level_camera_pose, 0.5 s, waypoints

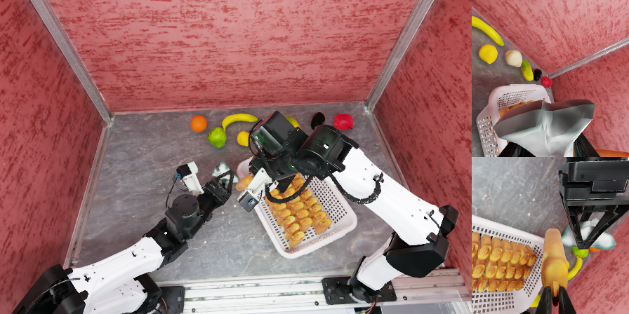R 43 598 344, -41 87 28, -72 -49 49, 5. L -39 667 382, 52 9 85, 45 -87 -18, 41. Camera 890, -1 83 56, 100 2 0
R511649336459587528428451549005 L490667346552509585545413482041

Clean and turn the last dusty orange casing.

R496634346443571540440430538000 L490667346552508585545413481031
